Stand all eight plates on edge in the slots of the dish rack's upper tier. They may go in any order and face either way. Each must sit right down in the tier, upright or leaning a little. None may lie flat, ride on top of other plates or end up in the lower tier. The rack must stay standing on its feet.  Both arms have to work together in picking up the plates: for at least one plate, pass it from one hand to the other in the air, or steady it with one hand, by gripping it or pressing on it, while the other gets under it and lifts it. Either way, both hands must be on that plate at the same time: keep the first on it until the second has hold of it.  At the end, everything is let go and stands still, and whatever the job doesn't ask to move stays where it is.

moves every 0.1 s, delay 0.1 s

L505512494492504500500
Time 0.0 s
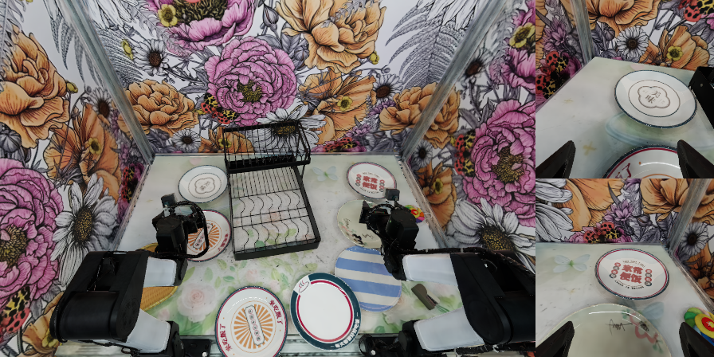C550 R591668362517528594598491485093 L424671360477528593597497524092

L510524488483508500500
L515526480476512500460
L519522476474516500460
L521516472473519499466
L521514471471520498485
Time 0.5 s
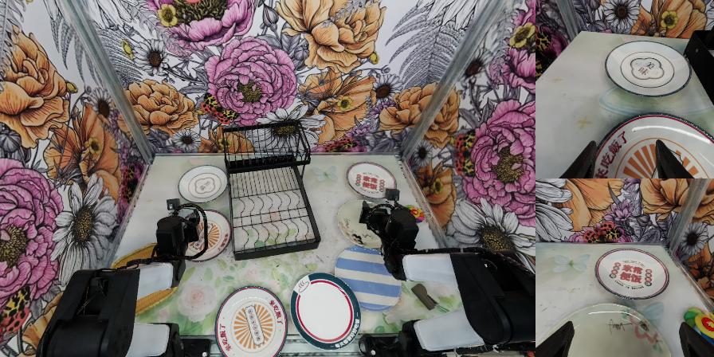C550 R591668362517528594598491485093 L428678354487547587599501514050

L524512464469521496492
L527512457468522495500
L529511446467524492500
L531509438466525490500
L534505430465527487500
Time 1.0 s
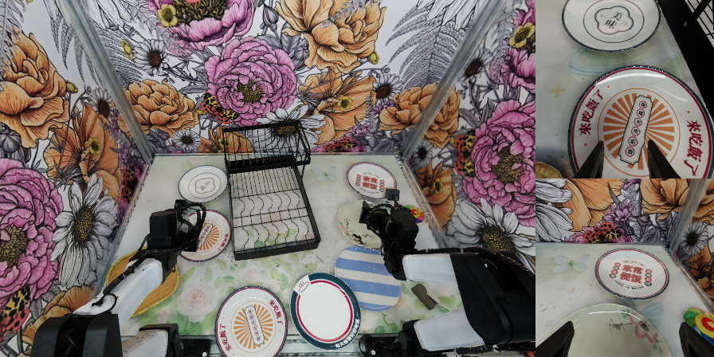C550 R591668362517528594598491485093 L437680340511576564599495489039

L537500424465528484500
L538498417464529480500
L538496412463529477500
L537495413463526476500
L537494417463524475500
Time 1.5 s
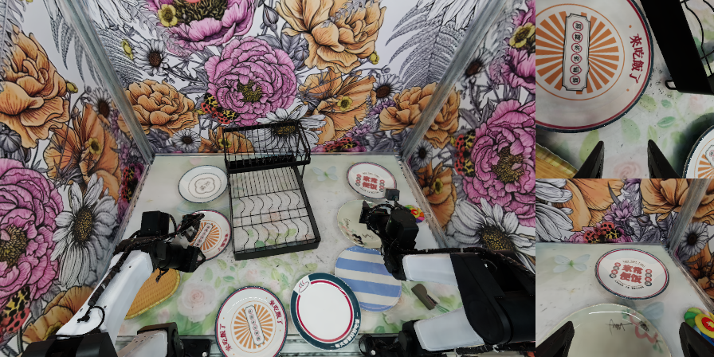C550 R591668362517528594598491485093 L447680315540589522589468467039

L533492426466519476500
L530488435469515477500
L525488449475511479500
L521491458479508482500
L517495466483505486500
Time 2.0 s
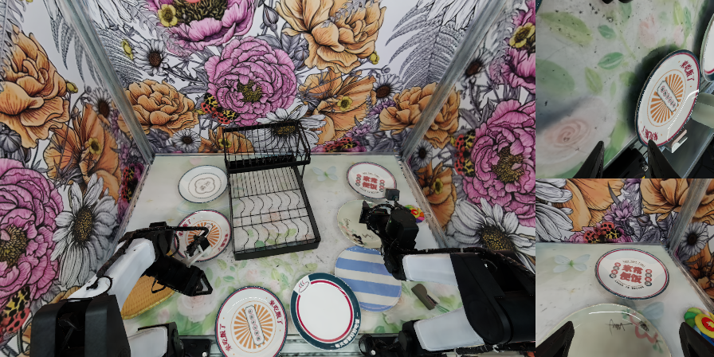C550 R591668362517528594598491485093 L455681296558580484573440467039

L515499470485502489500
L512497476488501491500
L510494482491500492500
L509492486493500493500
L508491487493500494500
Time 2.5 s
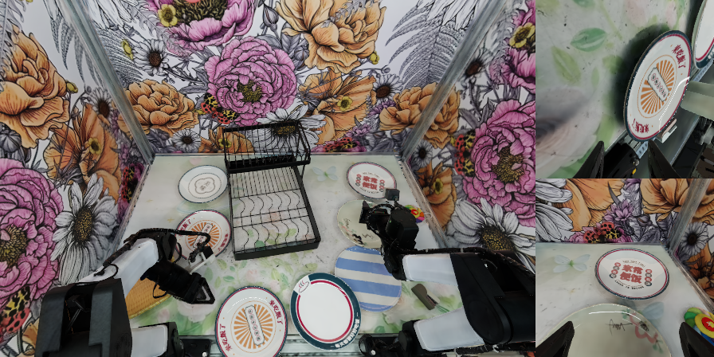C550 R591668362517528594598491485093 L457683291561576477569435469039

L508492487493500494500
L508492487493499494500
L507492487493499495500
L505494489493500496500
L503495492495500498500
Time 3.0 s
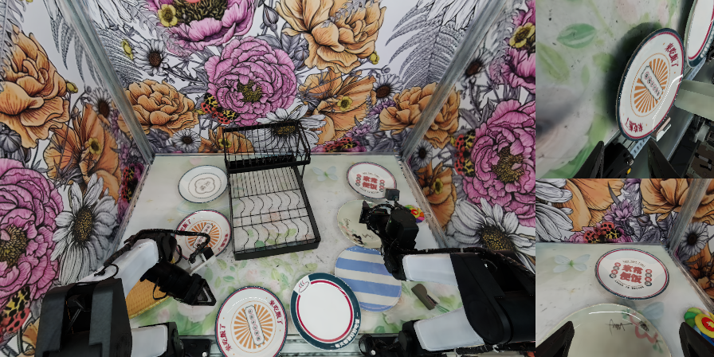C550 R591668362517528594598491485093 L458682290564573475567431472039

L501497495497500499500
L500499498
hold
hold
hold
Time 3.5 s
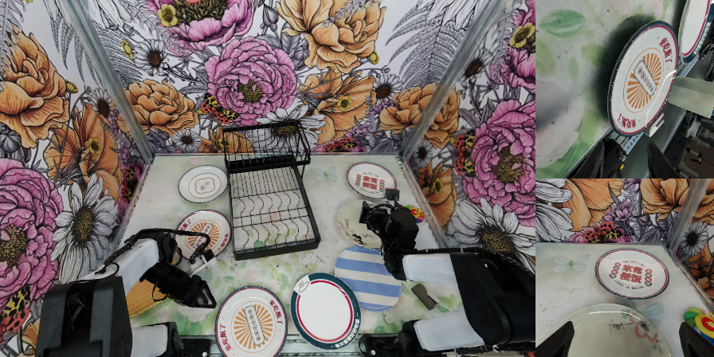C550 R591668362517528594598491485093 L459681288565570472566429474039

L500504501
L501507502
L503515503
L504521505
L506525505502499500500
L507526507504499501500
L509523508504498501500
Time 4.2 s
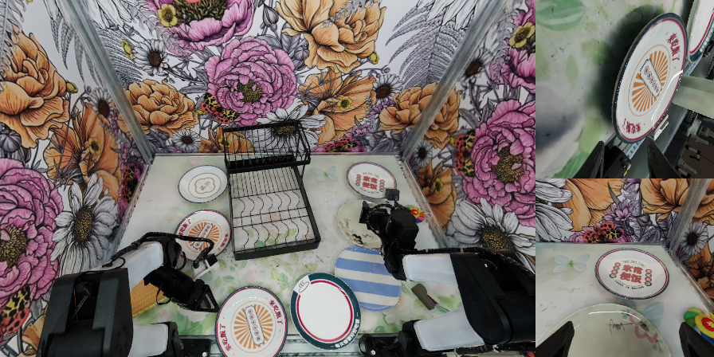C550 R591668362517528594598491485093 L461687286565570470565428474039

L511520509504498501500
L513515508504497500500
L514512507503497500500
L515508506503496500500
L515505506503496500500
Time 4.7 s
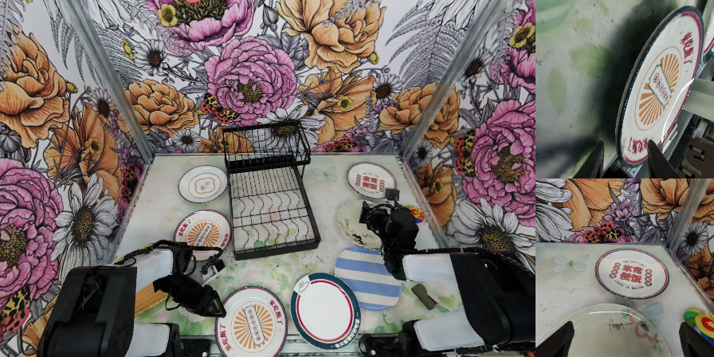C550 R591668362517528594598491485093 L465692284564570470565429473039

L512503507504496500500
L510501508503496500500
L506501509503496500461
L504501508502497500461
L503500507502497499485
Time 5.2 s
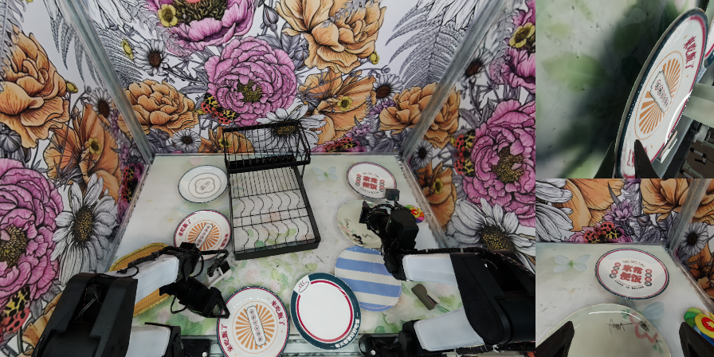C550 R591668362517528594598491485093 L469693284565570471565429473010

L500503508503498502495
L499504507504499502495
L499504508504499502495
L499493503501500499495
L499482497497501497495
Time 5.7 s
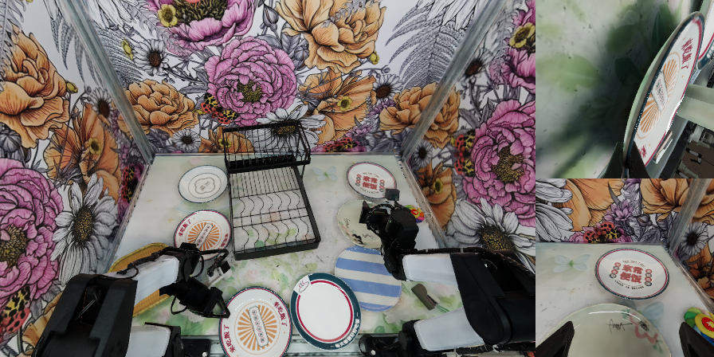C550 R591668362517528594598491485093 L469692284566569471564428475006

L499469500496501495495
L500457502495501494495
L501450510496500493496
L503445513496500491496
L504448512496499491496
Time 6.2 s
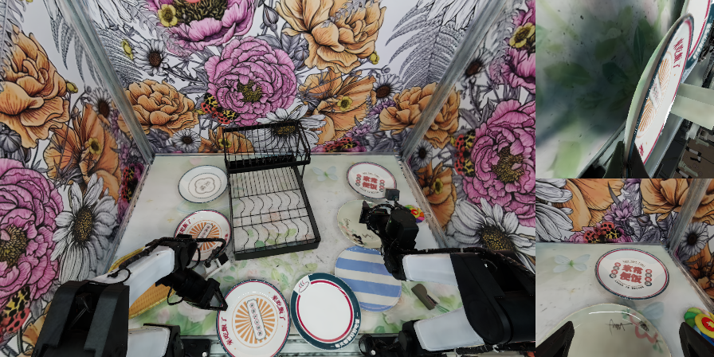C550 R591668362517528594598491485093 L468683288567569472564428473005

L505453509495499491496
L506462504494499491496
L506468503495499491496
L506476500495498491496
L507480499495498491496
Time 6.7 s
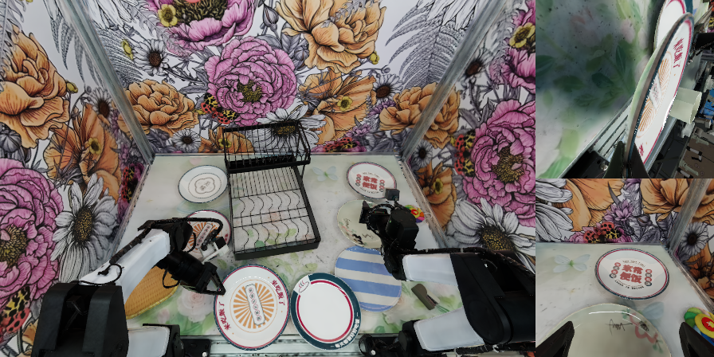C550 R591668362517528594598491485093 L467673294567568472562427472005

L507482498495498492496
L508483499496498492496
R489501495496494491500 L512472513496490489496
R478503490492489483500 L515461526496482487496
R459498481491479473460 L518452546497471483496
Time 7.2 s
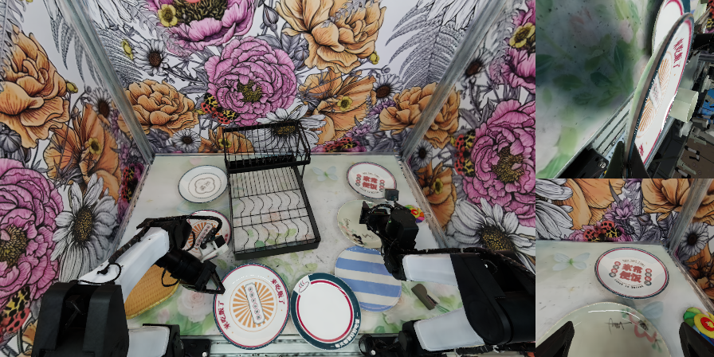C550 R590669361515530594598485489093 L468670296569568475563426475005

R442493474491472467460 L519447559498465480496
R434490469492467462460 L514448567501464480496
R432491467493465460480 L509449572503466481496
R436494465494465459489 L505459567503471484496
R438493464496465459500 L503468561502475487496
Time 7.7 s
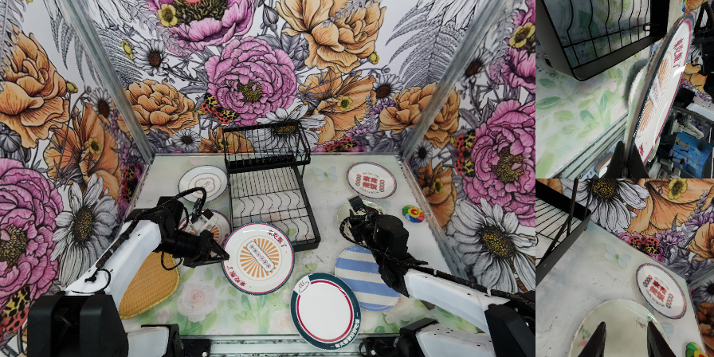C550 R563662350487534593579446530035 L470660317579561504561421503005

R439487463499464460500 L503478550502481490496
R440482462502463461500 L503484544501485492496
R444483458504462462500 L503486536503490494496
R447485455505462462500 L503487530505493495496
R451485454506463464500 L503484524508496496496
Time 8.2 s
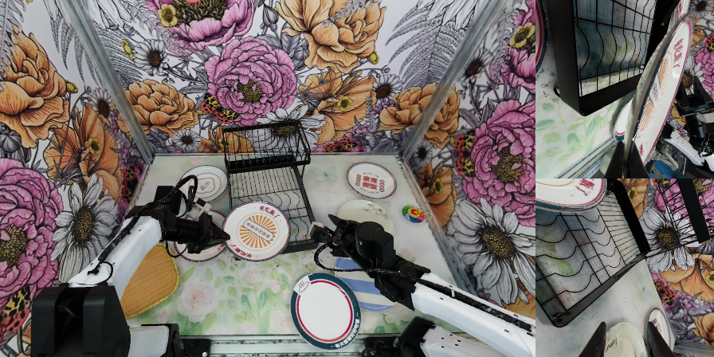C550 R537656335460543581524420555035 L469660327579559515556420522005

R453483454507464467500 L503483520509498497496
R462483459508468471500 L503483517510500497496
R468484463508471475500 L503483516510501497496
R474488471507477480500 L503483516510501497496
R476490477506480483500 L503483516510501497496
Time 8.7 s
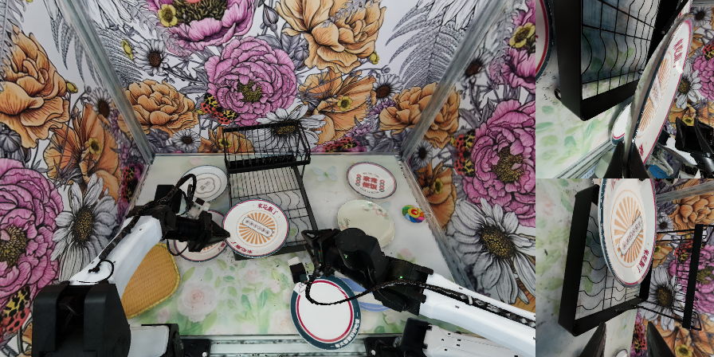C550 R521649320445551566478415548035 L469660329579560517555420524005

R481495487504486488500 L503484515510501497496
R485498494502491492500 L503488510508501497496
R491498498501495496500 L503492505505501497496
R493497498501497498500 L503494501502501497496
R495493498 L503495500501501497496
